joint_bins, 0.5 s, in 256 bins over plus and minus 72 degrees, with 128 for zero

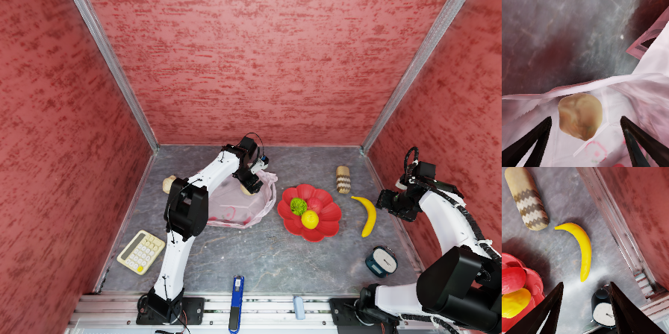R joints -23 84 68 -55 1 7, 292 -435 144, 28 -16 -95, -50 -86 0, 59. L joints -26 131 116 -59 8 24, 446 58 77, 17 -24 -96, -79 -62 2, 95. Camera -51 59 798, 63 0 -77, 0 -100 1

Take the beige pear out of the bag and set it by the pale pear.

128 128 128 128 128 128 161 128 128 126 130 128 128 255
